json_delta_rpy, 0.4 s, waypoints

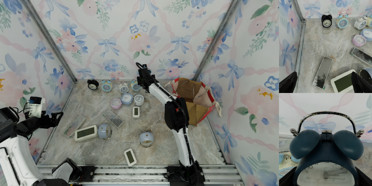R 610 -105 164, 83 -8 -55, 1 -99 16, 88. L 244 410 261, 80 -6 -59, -7 -100 0, 92. Camera -46 -48 796, 63 0 -78, 0 -100 0

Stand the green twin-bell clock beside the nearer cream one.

{"right": {"position": {"x": 25.9, "y": -22.3, "z": -16.1}, "rotation": {"roll": 8.0, "pitch": -10.5, "yaw": -7.9}, "grip": 0.71}, "left": {"position": {"x": 0.1, "y": -0.1, "z": 0.2}}}
